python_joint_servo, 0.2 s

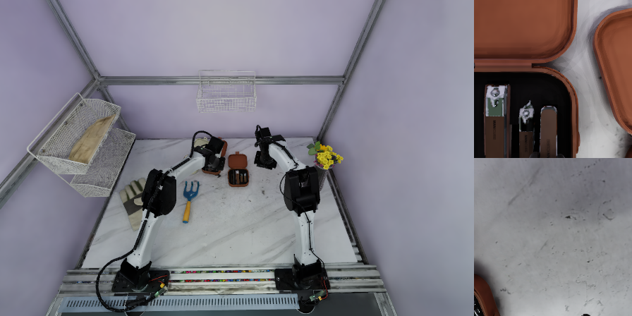R joints 13 127 111 -60 4 28, 481 -199 78, 26 0 -97, -26 -96 -6, 23. L joints -29 139 119 -42 -8 -13, 519 41 41, 46 -11 -88, -23 -97 0, 11. Camera -119 -56 883, 63 -1 -78, -1 -100 0
right.servo_j([0.231, 2.211, 1.942, -1.040, 0.067, 0.492])
right.gripper.move(0.023)
left.servo_j([-0.507, 2.425, 2.072, -0.738, -0.137, -0.235])
left.gripper.move(0.011)

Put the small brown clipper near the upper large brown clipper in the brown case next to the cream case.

left.servo_j([-0.508, 2.429, 2.067, -0.730, -0.133, -0.233])
left.gripper.move(0.000)
